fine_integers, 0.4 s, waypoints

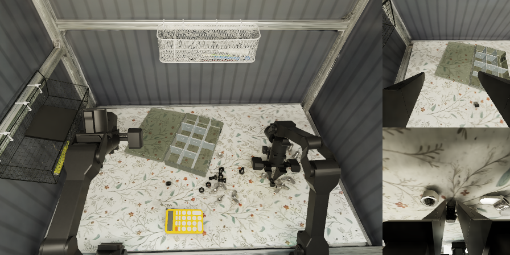R 313 -285 14, -37 3 -93, -9 -100 1, 16. L 349 297 292, 76 -2 -65, -2 -100 1, 86. Camera -116 66 887, 63 -1 -77, -2 -100 0
31302,-28503,1411,-30698,1397,5979,1578,34882,29711,29239,28342,-185,13143,8598

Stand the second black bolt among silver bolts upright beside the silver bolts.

31212,-28487,1410,-30691,1421,5981,179,34880,29714,29226,28343,-198,13163,8600
